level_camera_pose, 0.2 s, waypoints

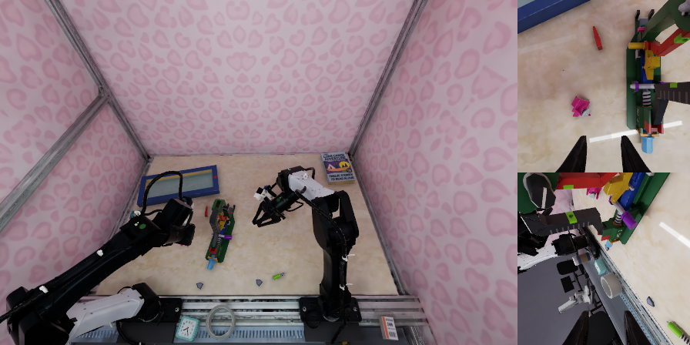R -16 731 371, -76 47 -44, 49 87 10, 32. L -270 728 335, 6 90 44, 98 3 -20, 33. Camera 884, -1 77 64, 100 2 0
R496683343424547456549587510032 L433682334506590544598503480033

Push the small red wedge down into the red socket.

R496683343424548456549587510033 L434693348506586551599502484032
